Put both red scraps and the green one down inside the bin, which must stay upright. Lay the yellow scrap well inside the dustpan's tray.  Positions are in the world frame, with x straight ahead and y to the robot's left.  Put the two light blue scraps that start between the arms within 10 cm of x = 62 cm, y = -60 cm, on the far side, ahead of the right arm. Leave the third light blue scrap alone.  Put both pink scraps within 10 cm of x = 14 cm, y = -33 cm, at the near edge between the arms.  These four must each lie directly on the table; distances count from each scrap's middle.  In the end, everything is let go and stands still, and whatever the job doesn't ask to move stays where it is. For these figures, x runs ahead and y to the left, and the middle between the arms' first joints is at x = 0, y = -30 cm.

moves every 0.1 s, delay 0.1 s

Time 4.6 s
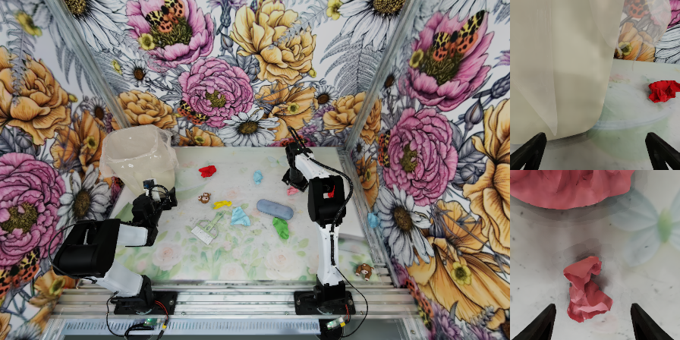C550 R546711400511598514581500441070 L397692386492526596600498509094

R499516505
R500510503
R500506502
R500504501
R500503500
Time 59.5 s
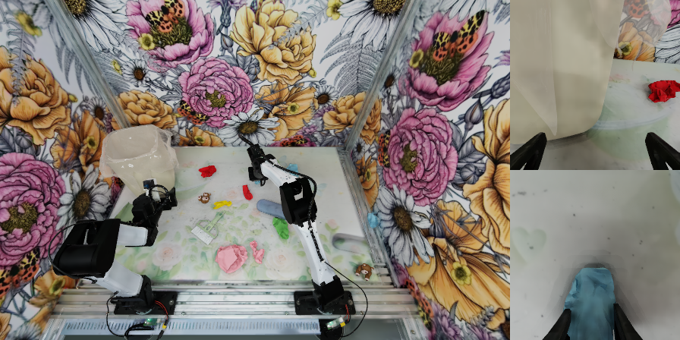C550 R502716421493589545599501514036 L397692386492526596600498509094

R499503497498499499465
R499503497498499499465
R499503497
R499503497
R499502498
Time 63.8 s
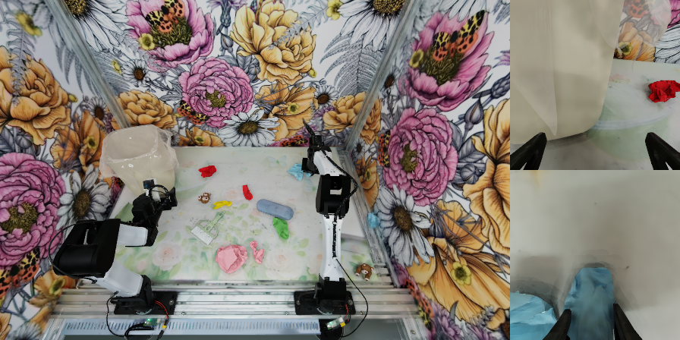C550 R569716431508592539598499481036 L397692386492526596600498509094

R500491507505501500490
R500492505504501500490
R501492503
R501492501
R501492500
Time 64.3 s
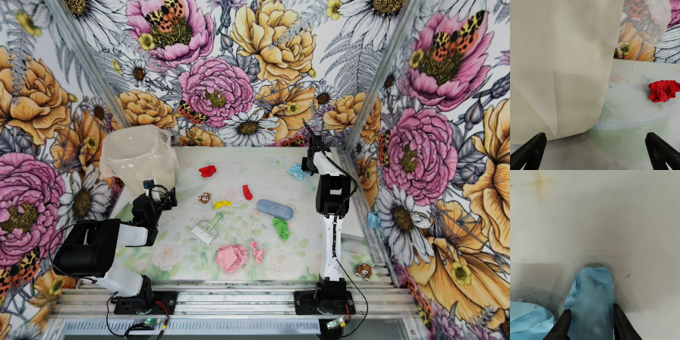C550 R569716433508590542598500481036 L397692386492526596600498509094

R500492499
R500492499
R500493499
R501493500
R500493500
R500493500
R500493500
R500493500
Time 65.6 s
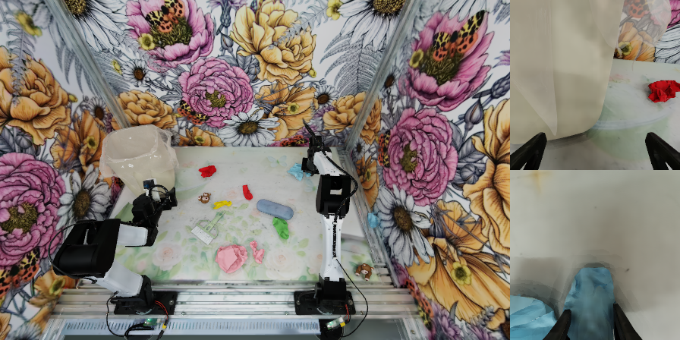C550 R569716431508591541598500480038 L397692386492526596600498509094

R500494505502499500530
R500496504
R500499502
hold
hold
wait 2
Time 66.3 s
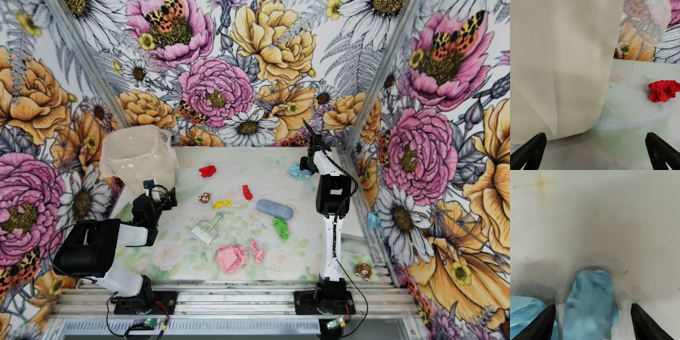C550 R569715432508591542598500481070 L397692386492526596600498509094

hold
hold
R500489500 L509499501497499499466
R500478499 L518497501495499498466
R500460492 L535493503490497496483
R501447484500500500500 L546487504487495494500
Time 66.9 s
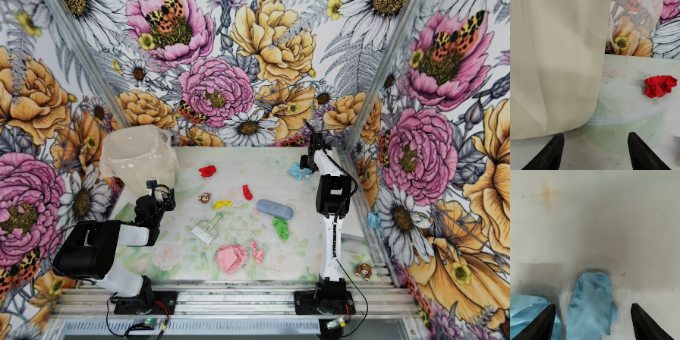C550 R569711433508590543598500481070 L402693386494530595600497508061

R508446467500501500500 L554489504482492494500
R515450454501501500500 L554498500476489495500
R524464439500501500500 L553510496471487498500
R531474437501502499500 L552516493469487501500
R531483442503501499500 L551525491467486503500
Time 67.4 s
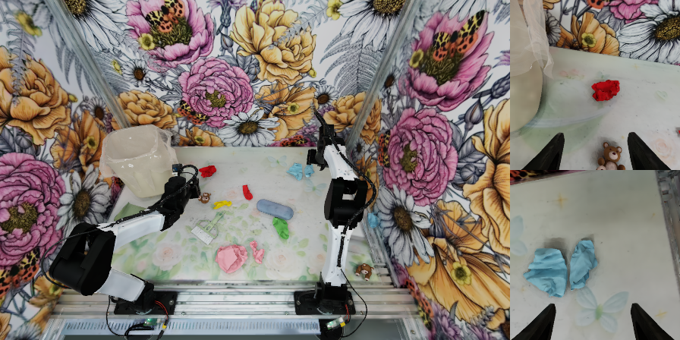C550 R573688418509588546598501480070 L432682391498544590599489507060

R527486447504500499500 L549528488466487505500
R519492462503499499500 L549527487467487506500
R513496475 L550525486467487506500
R506504490 L551528485468487505500
R502514495 L550532484468486505500
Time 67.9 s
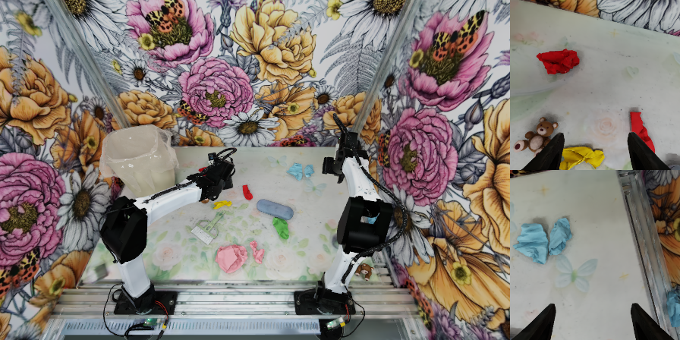C550 R582677399512585551598500479070 L463685395495571571598490517060

R501517497 L541537481469487504500
R501517497 L534540480471488504500
R501516498 L516540477475491505500
R502515498 L503537478480493506500
R502512499 L491528477484495507500
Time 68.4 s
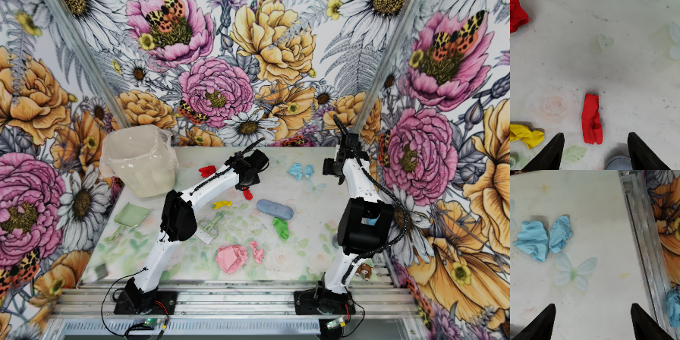C550 R582678398511585551598500480070 L487695396492587549595492529060

R502509500 L488517482489497507500
R501508500 L489511485492498506500
R500508500 L490509487493498506500
R500507500 L491508489494499505500
R500505501 L491508490495499505500
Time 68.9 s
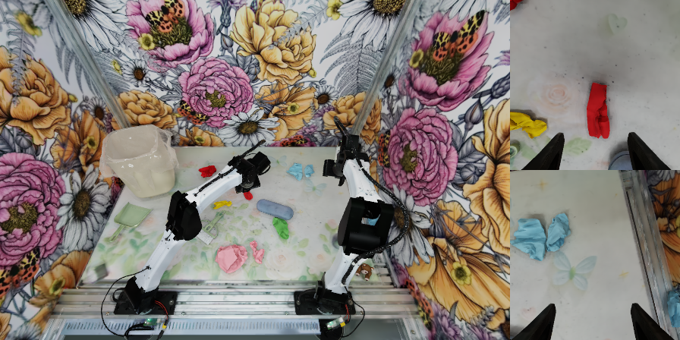C550 R583679398510586551598500480070 L486697394490589544595495532060

R500504501 L491510490495499505500
L493509491496499505500
L495508493497500504500
L497506496498500503500
L498503499
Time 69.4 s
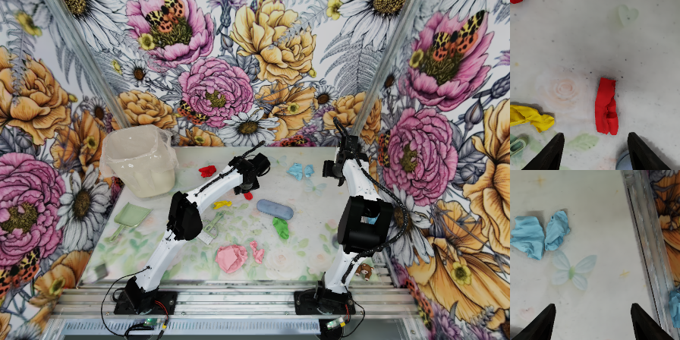C550 R583681398510586549598500480070 L484699391486591540595500533060

L499501500
hold
hold
hold
hold
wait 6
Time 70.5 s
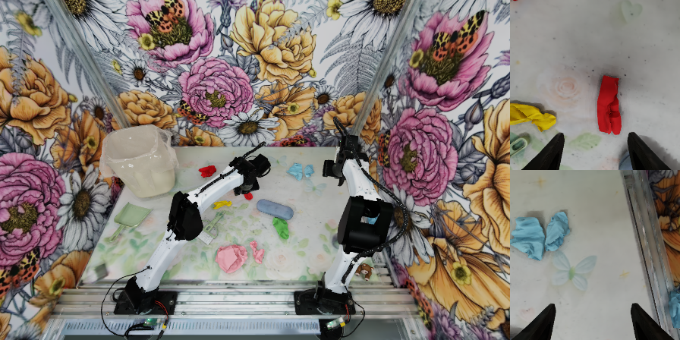C550 R583681398510586550598500480070 L484699391485591539595501533060

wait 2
L503511504
L505523508
L507535512
L508543515
L506538514
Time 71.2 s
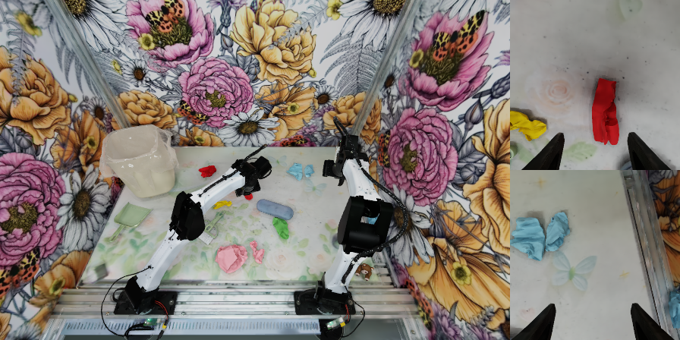C550 R583680398510586550598500480070 L485706393485591540595501533060

L504529514
L505512513502501498500
L505503513503501496500
L503503510502501498500
L501502507
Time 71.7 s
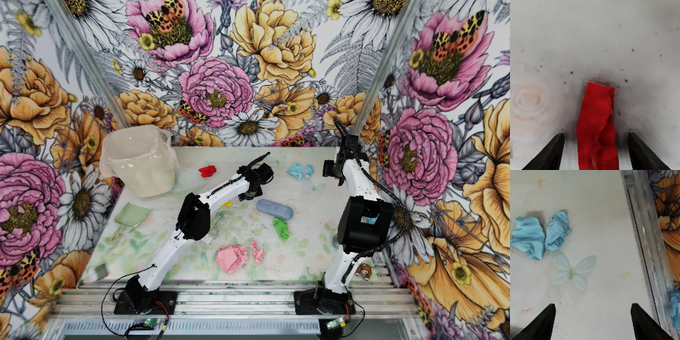C550 R583681398510586550598500480070 L487716395485591539595502533060

L499503505
L498502505
L498502504
L498502504
L498502504
L498502503
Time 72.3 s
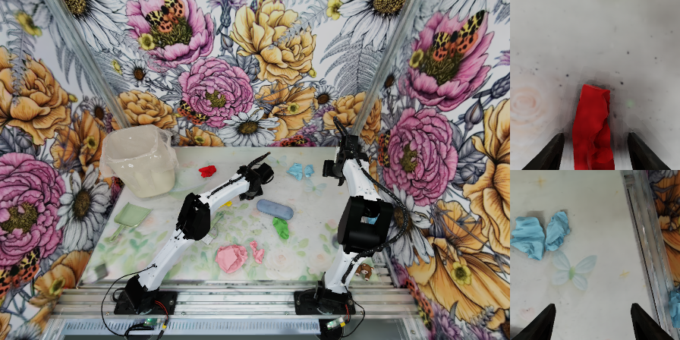C550 R583681398510586550598500480071 L488716396485590540595501532060

L498502502
L499502501
L500502500
L500502499
L500502498
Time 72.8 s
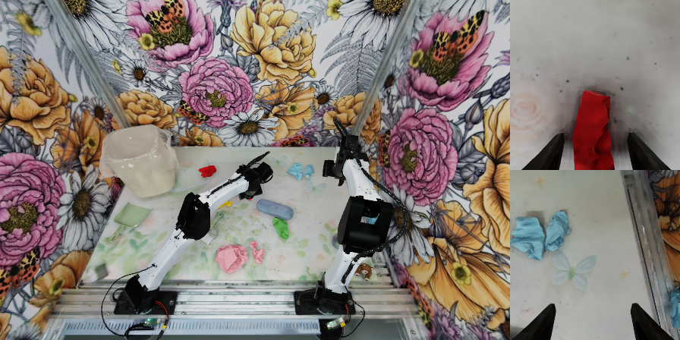C550 R583681398510586550598500480071 L487716397485590541595501532060

L500502498
L500502498
L500502498
L500502498
L500502498
L500502498499500499460
L500502498499500499460
L501502498499500500460
L502502497499500499478
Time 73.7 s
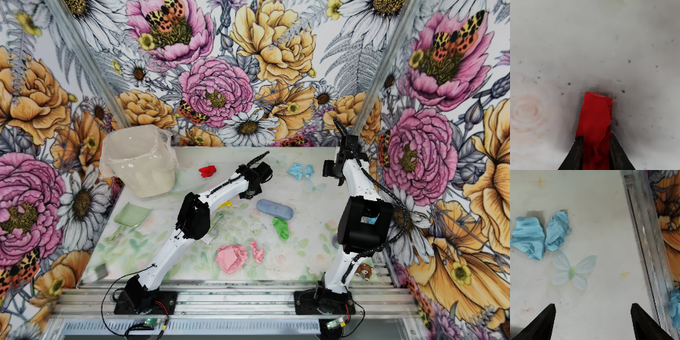C550 R583681398510586550598500480071 L487716397485590541595501532022

L502502497499500499479
L502502497499500499479
L502502497499500499479
L502502497
L502502497
L502502497
L502502497
L502502497
L502502497
L502502497
L502502497
L502502497
L502502497
L502502497
L502502497
L502502497
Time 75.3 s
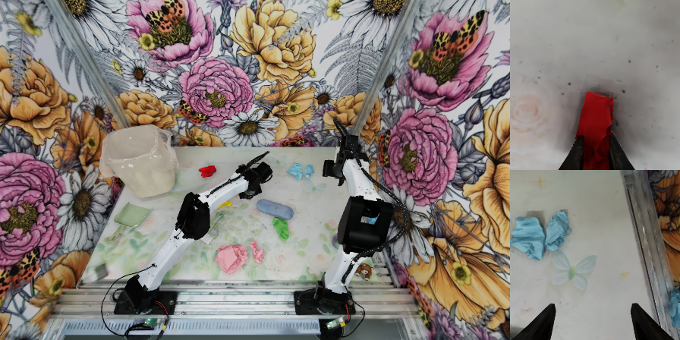C550 R583681398510586550598500480071 L487716397485590541595501532022

L500490493
L498478490
L485454486499502501490
L473431484500503502490
L457411487503505503490
L448394497508507502490
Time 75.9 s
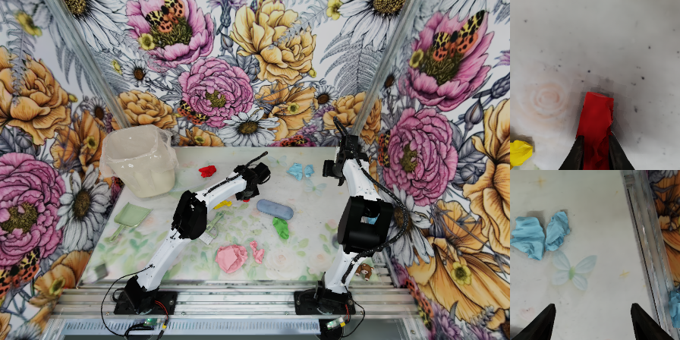C550 R583681398510586550598500480071 L482713392482592536595506530021

L441392502511508503490
L439399504511509505490
L438409501509510508490
L436415499508511510490
L433417498508511511490
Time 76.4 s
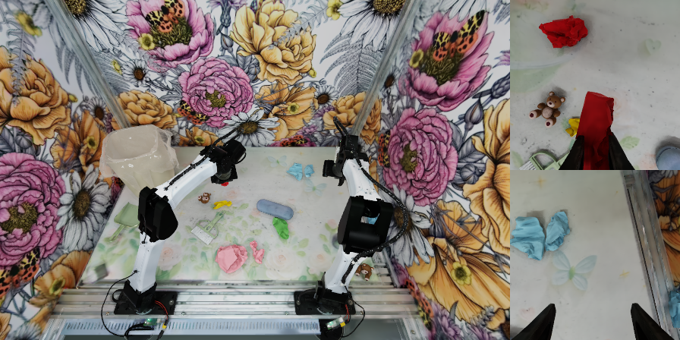C550 R583681398510586550598500480071 L460681394485589543597506524021

L430415497508511512490
L429413497509511512490
L429411497510511511490
L427413497511511510490
L426416496511512510490
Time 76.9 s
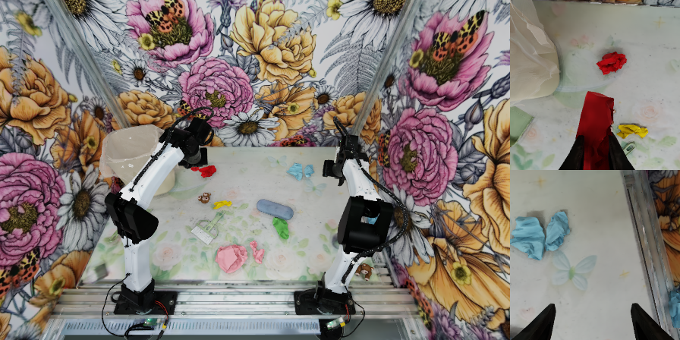C550 R583681398510586550598500480071 L434658396480586548598515514021

L423427498510512509490
L422436500510512508490
L424452503510512506490
L429462506511512505490
L439470510512512504490
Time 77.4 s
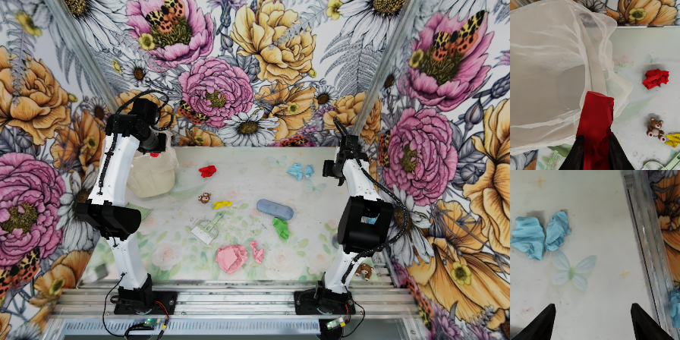C550 R583681398510586550598500480071 L399644400478583552598520509021

L449473515514512503490
L458474517515511503490
L463474518515510503490
L470475517515508504490
L475478517513507504490
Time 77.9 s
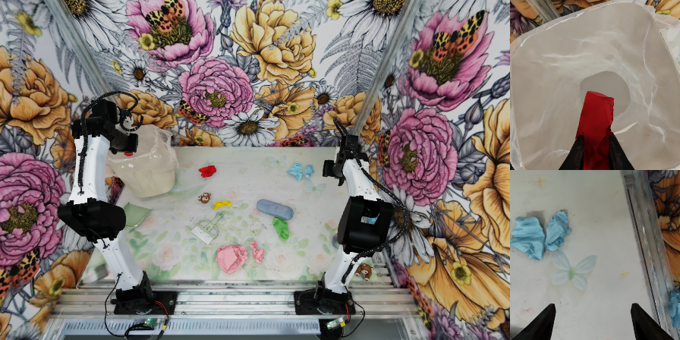C550 R583681398510586550598500480071 L376645403483581556598519503021

L487480515511506504490
L495479512510505504490
L500477510509503504490
L500476508509502504490
L499476507509501503490
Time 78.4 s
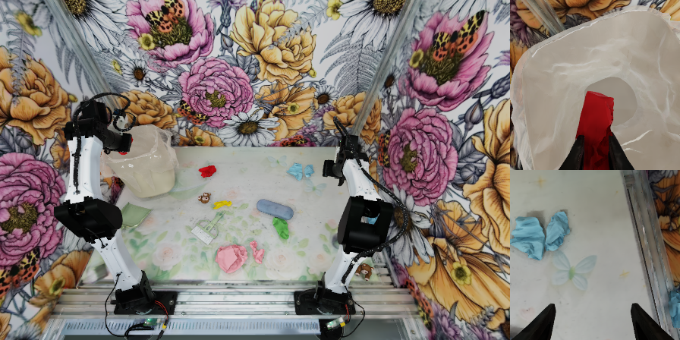C550 R583681398510586550598500480071 L372646405486579559598519499021

L499476507509501504490
L499477506508501503490
L500480504507501503490
L500485501505500502490
L500493500
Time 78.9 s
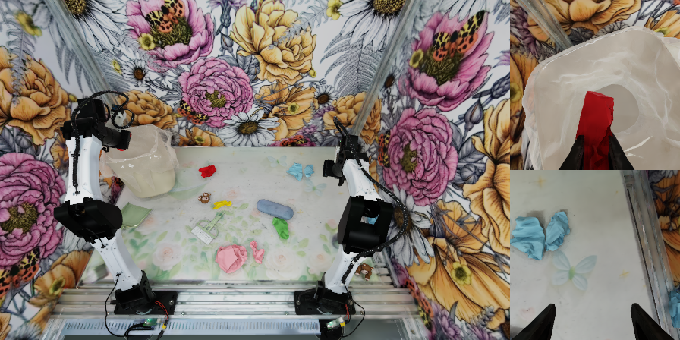C550 R583681398510586550598500480071 L371641408484575564598521499021

L500496497
L500496497
L500497497
L500497497
L500497497
L501497497
L501498497
hold
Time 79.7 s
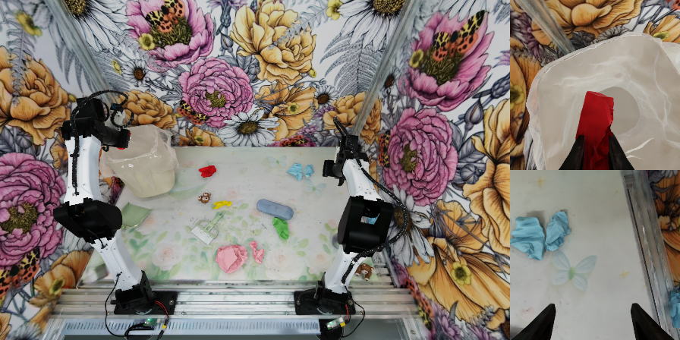C550 R583681398510586550598500480071 L371640408484574566598521499021

L500502499
L500504500
L500505501
L500505501
L500504501
L500503501
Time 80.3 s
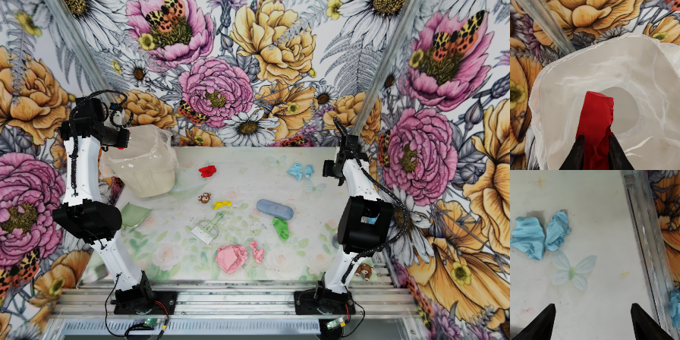C550 R583681398510586550598500480071 L371639407484574566598522500021

L499503501
L498514506497498498490
L496524512495496496490
L493541520492494495490
L490555527488492494490
L489563526486495496490
L490563523485498499490
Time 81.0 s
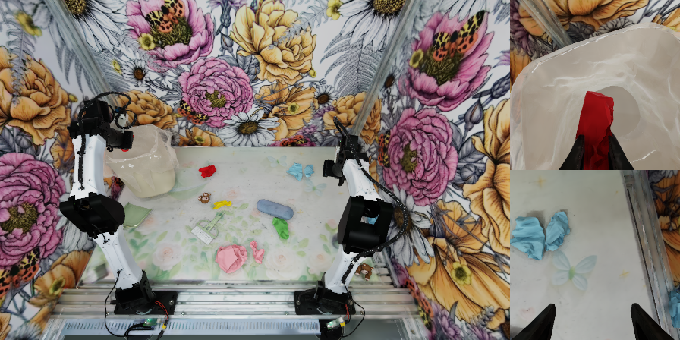C550 R583681398510586550598500480071 L369650413485578560598518502021

L495562512483508505490
L496560507482518511490
L499561499479527513490
L500567495476532513490
L500574490474529509490
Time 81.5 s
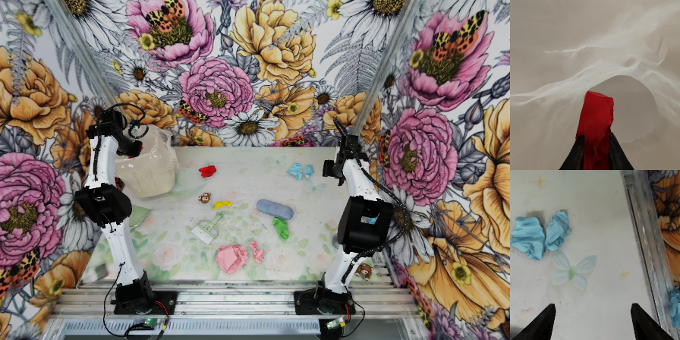C550 R583681398510586550598500480071 L367670418486587547596524484021

L500576485473523506490
L500566483476515503490
L500558482478508501490
L500547483482504500490
L500538484485501500490
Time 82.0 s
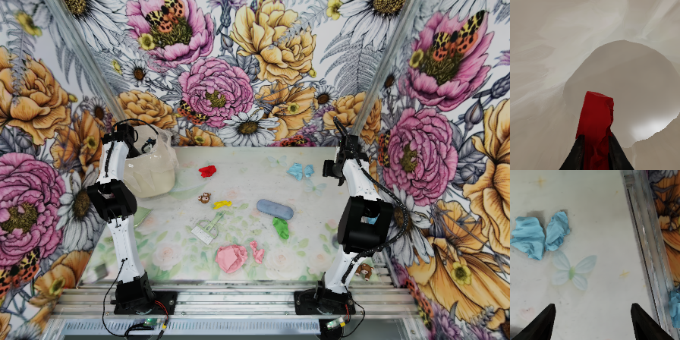C550 R583681398510586550598500480071 L367694416490596526588521458021

L501529485488500501490
L502526486489499501490
L502525487490499500490
L503521489491500500490
L503519490492500499490
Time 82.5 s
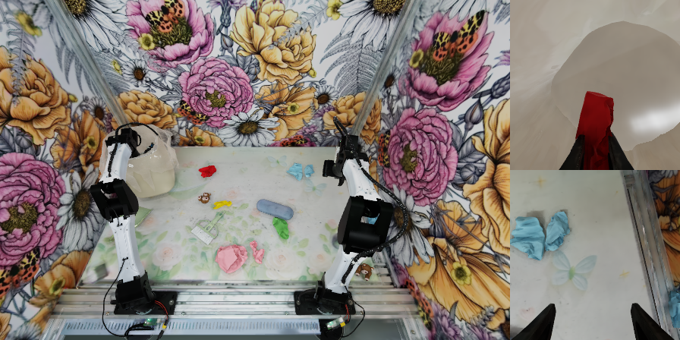C550 R583681398510586550598500480071 L367699414489597520588519456021

L503519490492500499490
L503519490492500499490
L503519490492500499490
L503517491493500499490
L503510493495500499490
L502502496
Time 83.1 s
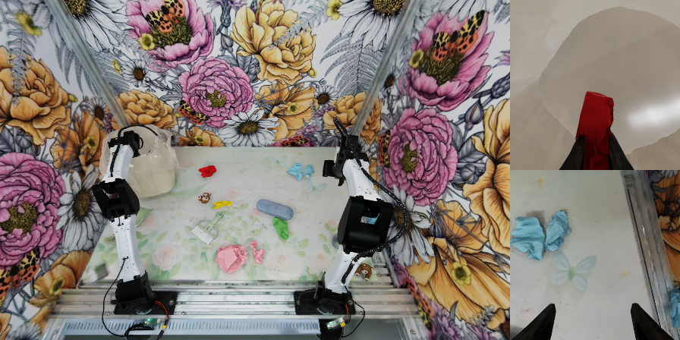C550 R583681398510586550598500480071 L367704412490598515588516455021

L501499498
hold
L500498501
L499497502
L499498502
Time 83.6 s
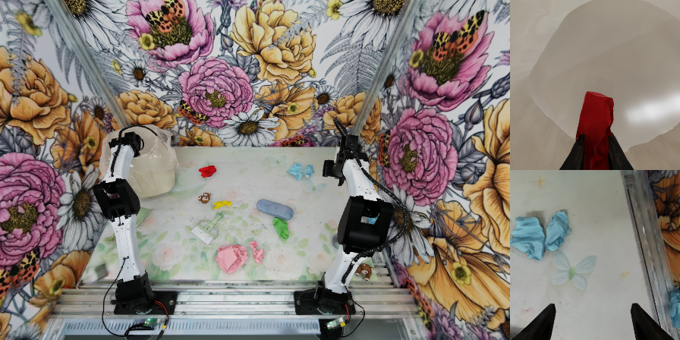C550 R583681398510586550598500480071 L368705411490599512588514455021

L499498502
L499498502
L499498502
L499498502
L500498502
L500498502501500501521
L500498501501500501521
L500498501500500500517
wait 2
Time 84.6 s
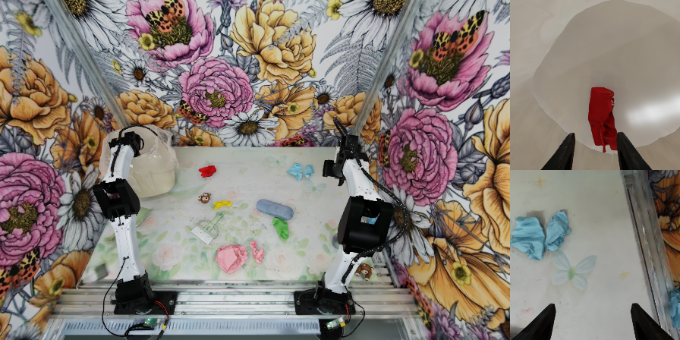C550 R583681398510586550598500480071 L367703412489598514588516456040

L501502497
L501505496
L501505497
L501504498
L501504498
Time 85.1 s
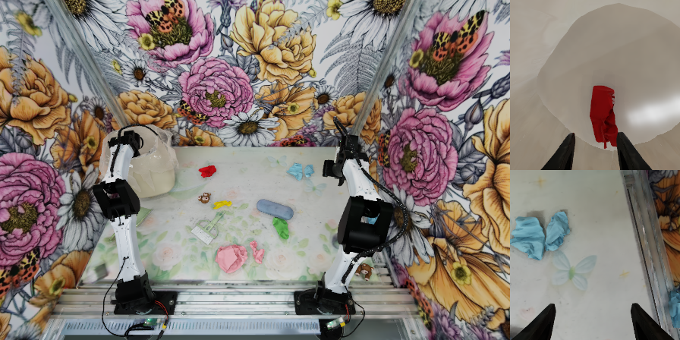C550 R583681398510586550598500480071 L367703412490599514588516455040

L501503499
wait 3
L500487505505501500500
L499474508508502500500
L500453513515502501500
L500431517522501502500
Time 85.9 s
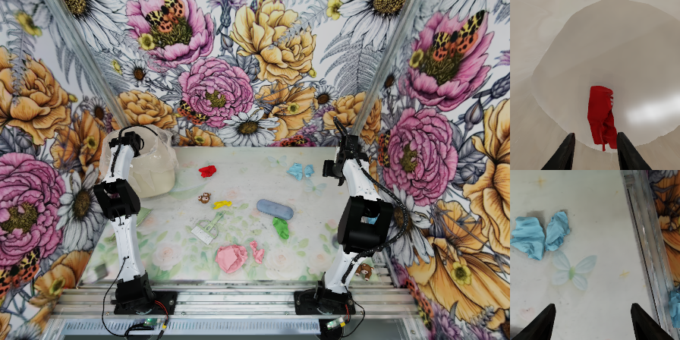C550 R583681398510586550598500480071 L367704412490599513588515455040

L500412520528492500500
L500400520532483499500
L500401516533472494500
L501405512533465489500
L503406502531470488500
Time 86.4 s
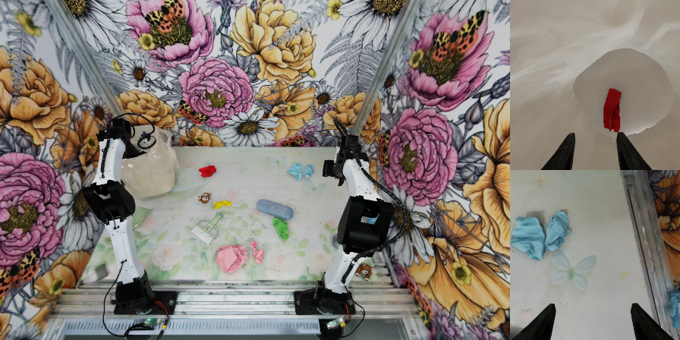C550 R583681398510586550598500480071 L367681416486593535594523476040

L505406494529477490500
L508406485526490495500
L510411478524498500500
L513419475521504503500
L515426475519507505500
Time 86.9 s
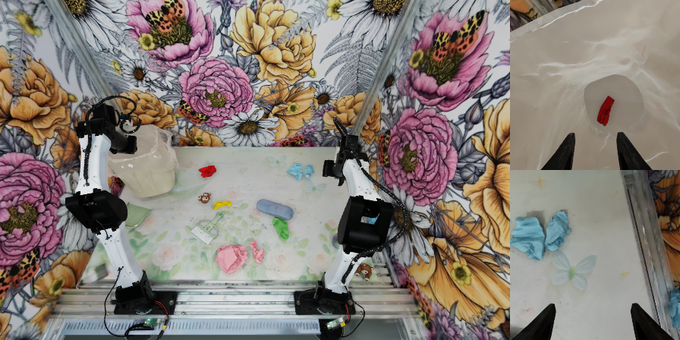C550 R583681398510586550598500480071 L370654410484583553598518502040

L534438475516507502500
L554452472512506499500
L572470469508505497500
L576480468506501495500
L571491468505498495500
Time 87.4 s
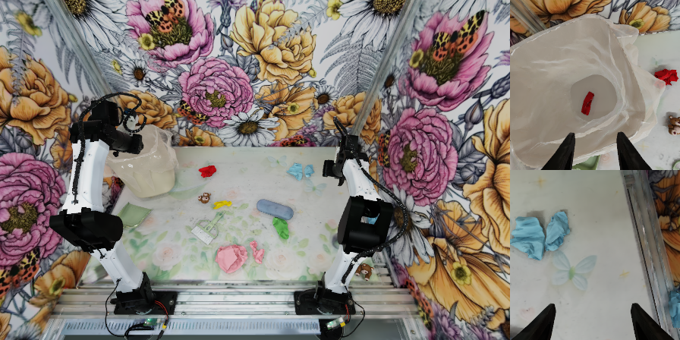C550 R583681398510586550598500480071 L390640397491579561598517493040

L566498471505495495500
L562506473504494496500
L562509477505493496500
L561511480505493496500
L560513481505492496500
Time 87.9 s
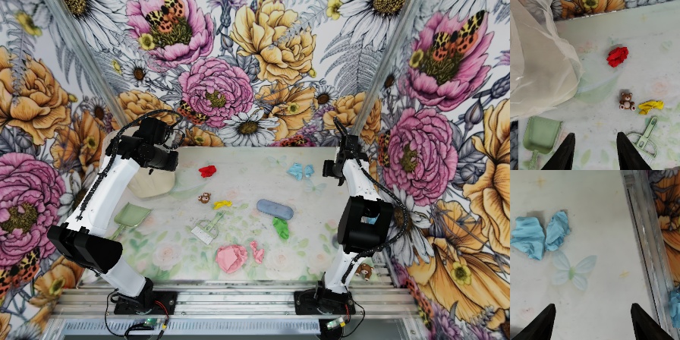C550 R583681398510586550598500480071 L423649383497583555599512488040

L560514482505492496500
L560516482505492495500
L561520484504492495500
L562527486502492496500
L564533487501492496500
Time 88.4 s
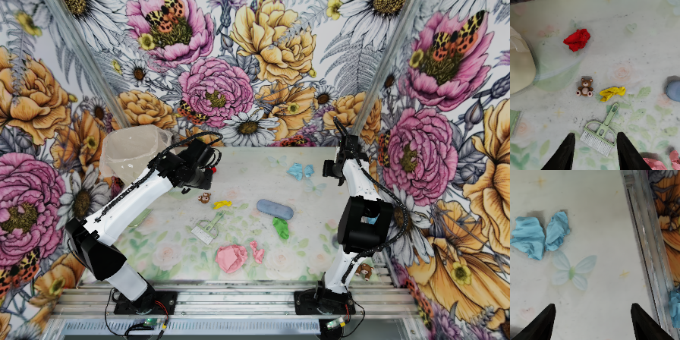C550 R583681398510586550598500480071 L452659371500585552599509487040

L565535486500492496500
L565532485501493496500
L566529486501493495500
L568525488502494494500
L569523489502494494500
